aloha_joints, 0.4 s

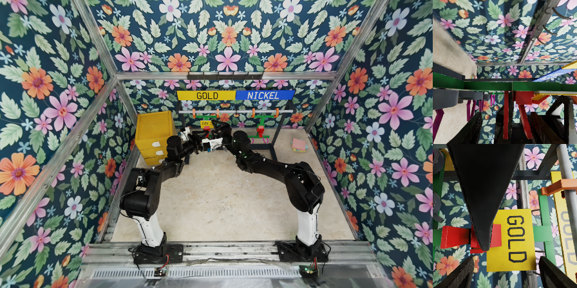R joints 38 115 81 38 1 -90, 485 70 281, 79 61 5, -4 -4 100, 71. L joints -11 104 56 51 40 -91, 467 106 237, 64 -77 2, -3 0 100, 49. Camera -117 68 886, 63 -1 -77, -1 -100 0
[-0.194, 1.808, 0.970, 0.884, 0.691, -1.581, 0.56, 0.667, 2.007, 1.416, 0.657, 0.013, -1.563, 0.80]

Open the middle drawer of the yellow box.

[-0.118, 1.698, 0.829, 0.905, 0.756, -1.565, 0.56, 0.668, 1.896, 1.248, 0.717, 0.015, -1.560, 0.81]
